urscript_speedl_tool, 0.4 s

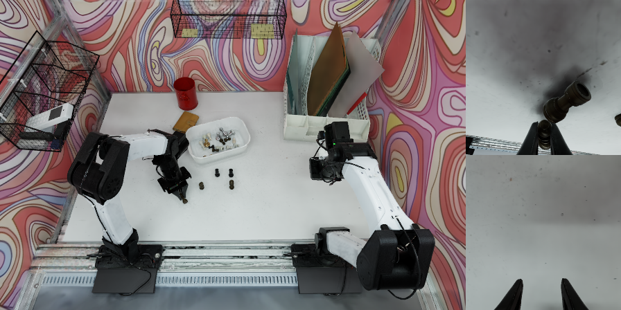R 270 742 424, 0 94 33, 100 0 0, 37. L -191 855 401, 17 93 -32, 83 4 55, 13. Camera 879, -1 83 56, 100 1 0

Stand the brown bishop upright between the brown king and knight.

speedl(in_tool([0.000, 0.000, 0.000, 0.00, 0.00, 0.00]), a=5) # right
rq_move(149) # right
speedl(in_tool([-0.025, 0.116, -0.155, -0.52, 1.11, 0.33]), a=5) # left
rq_move(255) # left
